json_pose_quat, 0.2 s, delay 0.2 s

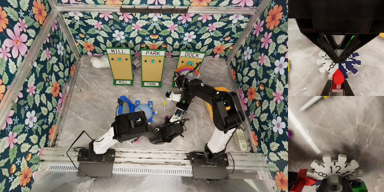R 289 -177 54, -1 0 -100, 88 -48 -1, 21. L 239 -150 48, 85 -42 -32, -44 -90 -2, 15. Camera -187 37 990, 51 2 -86, 3 -100 0
{"right": {"position": [0.289, -0.177, 0.054], "rotation": [0.003, -0.860, -0.511, 0.001], "gripper": 0.021}, "left": {"position": [0.239, -0.150, 0.048], "rotation": [0.127, 0.789, -0.190, 0.570], "gripper": 0.015}}

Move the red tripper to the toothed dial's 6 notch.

{"right": {"position": [0.289, -0.179, 0.054], "rotation": [-0.002, -0.860, -0.511, 0.004], "gripper": 0.010}, "left": {"position": [0.239, -0.151, 0.047], "rotation": [0.131, 0.789, -0.187, 0.571], "gripper": 0.012}}
